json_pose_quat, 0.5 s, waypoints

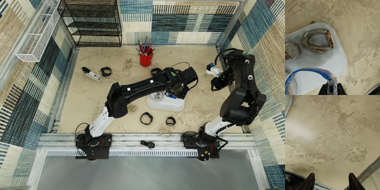R 265 -391 154, 3 3 -100, 50 -87 -1, 46. L 224 -172 154, 23 -31 -92, -56 -82 13, 13. Camera -180 25 892, 47 0 -88, 0 -100 0
{"right": {"position": [0.265, -0.391, 0.154], "rotation": [0.012, -0.966, -0.256, -0.020], "gripper": 0.046}, "left": {"position": [0.224, -0.172, 0.154], "rotation": [0.117, 0.941, -0.277, 0.158], "gripper": 0.013}}

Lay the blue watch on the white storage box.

{"right": {"gripper": 0.047}, "left": {"position": [0.229, -0.178, 0.152], "rotation": [0.110, 0.943, -0.265, 0.168], "gripper": 0.000}}
